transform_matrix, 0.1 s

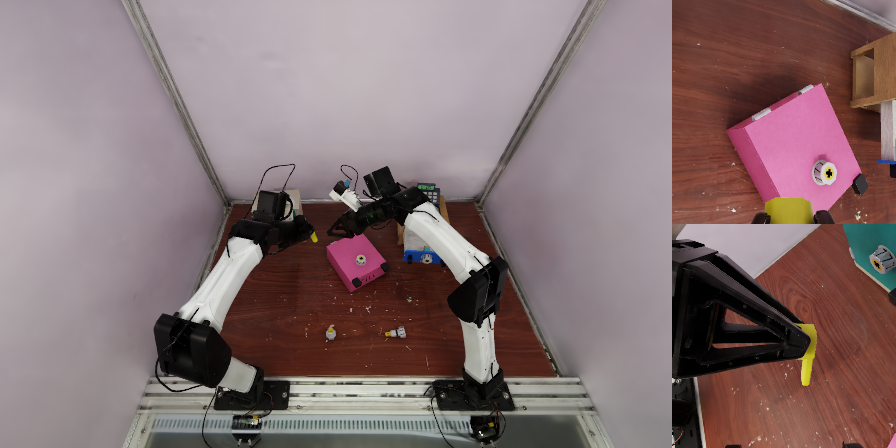R 372 74 277, 3 84 -54, 80 -35 -50, 43. L 386 155 248, 57 -45 -69, -1 -84 54, 21. Camera -112 59 873, 64 1 -77, 0 -100 -2
right matrix: 0.605 0.796 0.030 0.372 0.413 -0.346 0.842 0.074 0.681 -0.497 -0.539 0.277; gripper: 0.043
left matrix: 0.820 -0.010 0.573 0.386 0.302 -0.843 -0.446 0.155 0.487 0.538 -0.688 0.248; gripper: 0.021

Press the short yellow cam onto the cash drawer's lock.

right matrix: 0.611 0.790 0.053 0.386 0.405 -0.369 0.836 0.078 0.680 -0.490 -0.546 0.260
left matrix: 0.789 -0.042 0.613 0.395 0.310 -0.834 -0.457 0.154 0.531 0.551 -0.644 0.260; gripper: 0.000
